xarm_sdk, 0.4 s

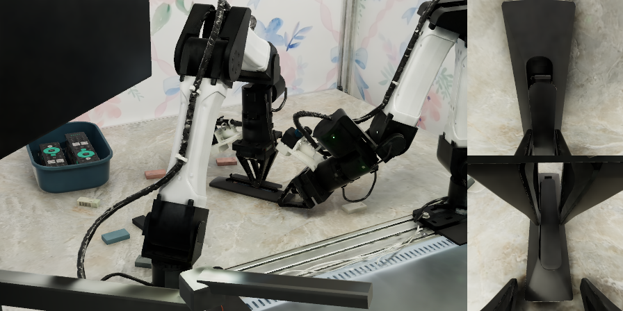R 194 -35 16, 66 43 -62, 55 -84 1, 60. L 256 3 35, -4 -3 -100, 55 -83 0, 16. Camera -829 658 639, 80 -44 -40, -48 -88 1
right.set_servo_cartesian([194.3, -35.0, 16.4, 179.3, -51.9, 33.9])
right.set_gripper_position(573)
left.set_servo_cartesian([255.9, 3.3, 35.4, -180.0, 2.8, 33.5])
left.set_gripper_position(156)

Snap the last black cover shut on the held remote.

right.set_servo_cartesian([194.2, -34.7, 16.2, 179.6, -52.0, 33.8])
right.set_gripper_position(308)
left.set_servo_cartesian([258.9, 8.1, 32.0, -180.5, 3.1, 33.5])
left.set_gripper_position(99)
